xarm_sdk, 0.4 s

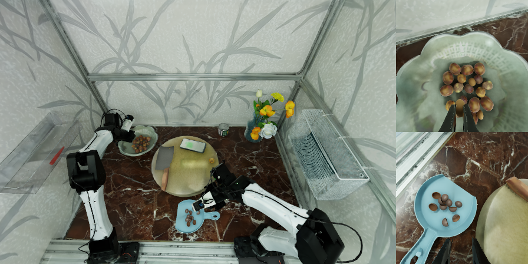R 158 -74 125, 0 65 -76, 85 40 33, 28. L 570 322 112, 59 -20 -79, -33 -94 -1, 10. Camera -112 -62 888, 67 -1 -75, -3 -100 -2
right.set_servo_cartesian([157.8, -73.5, 125.0, 156.3, -33.8, 128.7])
right.set_gripper_position(245)
left.set_servo_cartesian([569.9, 321.7, 111.8, -179.6, -38.2, -19.5])
left.set_gripper_position(86)

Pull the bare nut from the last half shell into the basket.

right.set_servo_cartesian([150.6, -117.0, 165.1, 158.2, -34.5, 128.7])
right.set_gripper_position(236)
left.set_servo_cartesian([575.4, 327.1, 90.5, -176.3, -37.9, -19.9])
left.set_gripper_position(0)
